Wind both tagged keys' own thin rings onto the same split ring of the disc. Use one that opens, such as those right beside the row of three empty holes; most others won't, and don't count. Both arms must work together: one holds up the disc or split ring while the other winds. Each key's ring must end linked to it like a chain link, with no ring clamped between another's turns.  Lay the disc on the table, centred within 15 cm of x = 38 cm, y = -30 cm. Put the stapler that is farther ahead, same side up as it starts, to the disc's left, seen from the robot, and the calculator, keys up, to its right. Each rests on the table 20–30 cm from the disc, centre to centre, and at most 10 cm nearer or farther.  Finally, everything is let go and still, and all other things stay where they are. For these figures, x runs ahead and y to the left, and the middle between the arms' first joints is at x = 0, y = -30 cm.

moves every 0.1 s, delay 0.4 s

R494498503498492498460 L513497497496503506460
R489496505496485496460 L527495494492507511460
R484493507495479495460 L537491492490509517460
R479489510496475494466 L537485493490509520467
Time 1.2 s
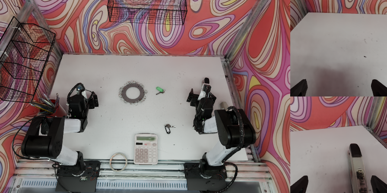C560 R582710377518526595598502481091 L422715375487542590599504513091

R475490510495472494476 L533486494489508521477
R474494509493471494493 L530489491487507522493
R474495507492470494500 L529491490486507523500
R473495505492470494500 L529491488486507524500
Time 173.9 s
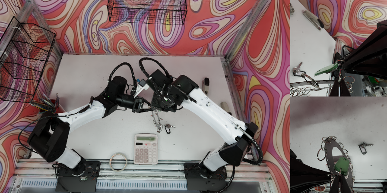C560 R519676335486596525596519481002 L516679334596520482506420440001

hold
hold
hold
hold
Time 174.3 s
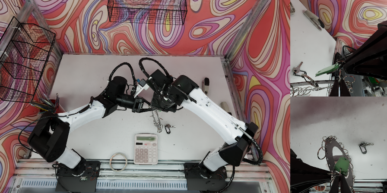C560 R519676335486596525596519481002 L516679334596521482506420440001

L500500499
R500500501 L500499498498500500499
L500498497496499500499
R500500502 L500497496495499501499
L500497497496499501499
L499498496497500500499
L500498497
L500498497
L500498497
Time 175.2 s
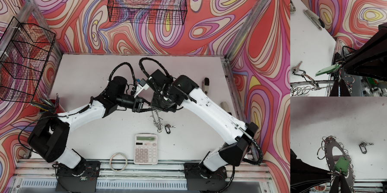C560 R519676335486596525596519481002 L516679334596521483508419442001

L500498497
L500498497
L500498497
L500499497
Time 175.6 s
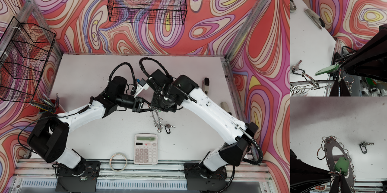C560 R519676335486596524596519481002 L516679334596521483509418444001

L500499497
L500500498
L500500498
L500501498
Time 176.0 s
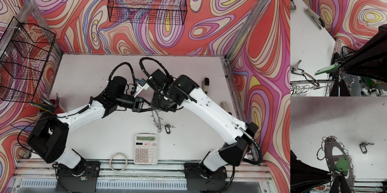C560 R519676335486596524596519481002 L516678334596521483509417445001

L500501498
L500500498
L500500498
L500500498
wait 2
R498500500 L501501499
R497499500 L502501500502501500499
R497499500 L502502502504501499499
R497499499 L502502503505502499499
R497499499 L503503505507502499499
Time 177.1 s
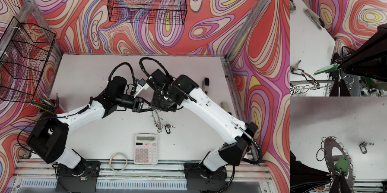C560 R519676335486596524596519481002 L516678334596521483508417444001

R496499498 L503504506508502499499
R496498498 L503506508509502499499
R496497497 L503507510509501500499
R496497496 L503508512509501500499
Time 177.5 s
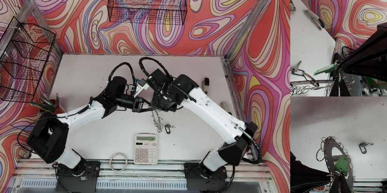C560 R519676335487596525596518481002 L516678334596520483507419442001

R496497496 L502509513508501500499
R496497495 L502509514508501500499
R495497495 L502510516507501500499
R495496495 L502510517507500501499
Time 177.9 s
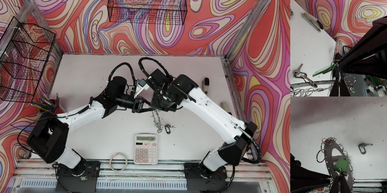C560 R520676335487596525597518481002 L516678334596520482504423436001

R494496495 L501511518507499501499
R494496495500500503500 L501510518505498501499
R493496495499500503500 L500510517502497502499
R493496495499500503500 L500510517501496503499
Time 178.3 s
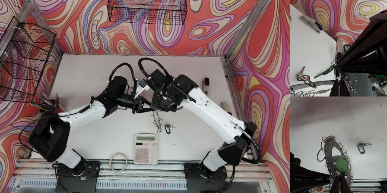C560 R520676335488596525597517481002 L516678334596519480500429430001

R494496495499499503500 L501510517500496503499
R494497496500499503500 L501511518500495503499
R494497497500499503500 L501511519499494504499
R494497498500499503500 L501511519499494504499
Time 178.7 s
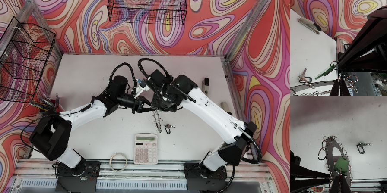C560 R520676335489596525597516480002 L517678334596518478496432426001

R494497498500499503500 L501511519499494504499
R494497498500499503500 L501511519499494504499
R494497498500499503500 L501511520499494504499
R494497498500499503500 L501511520499494504499
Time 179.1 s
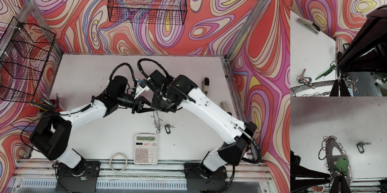C560 R520676334489596525597516480002 L517678333596518478495433426001

R494497498500499503500 L501511519499494504499
R494497498500499504500 L501511520499494504499
R494497498500499503500 L501511520499494504499
R494497498500499503500 L501511520499494504499
R500500500500500500500 L500500500500500500499
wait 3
R506502500500499500500
R513504499500498500500
R520510504499492498500
R527515508498486496500
R532523518498481493500 L499501502
R537530526498478489500
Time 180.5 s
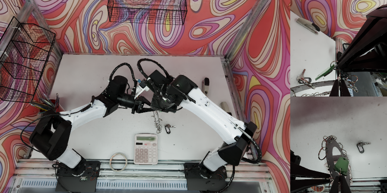C560 R520676334489596525597516480002 L517678333596517477494433426001

R535529521498482487500
R536528519497481486500 L497505504498498502499
R538528518497480486500 L497507506497497503499
R538527514496482486500 L497507506497497503499
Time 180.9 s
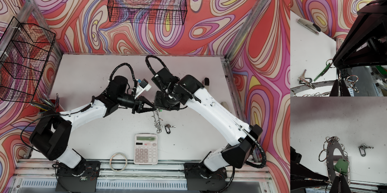C560 R522678337480595523597522492002 L517677333596517477494434425001

R542530516495482485500 L498507505497497503499
R541531516494479485500 L498507504497497503499
R539528511494482485500 L498506505498498503499
R540528513494481485500 L498505504498498502499
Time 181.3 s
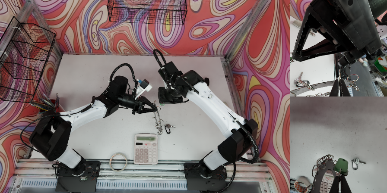C560 R528685349480595522598518512002 L517676331596515475491435424001

R540526514494480486500 L499503504
R537521512494482488500 L501501503
R538524513494481488500 L501501502
R538525511494478487500
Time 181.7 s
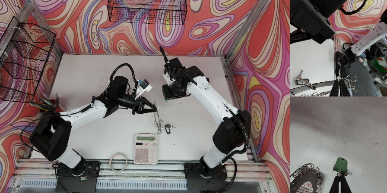C560 R533693357483597518595512528002 L517678332595517476493433426001

R534520504494482488500
R532526497493481488500
R530530490493479487500
R531535483492481488500
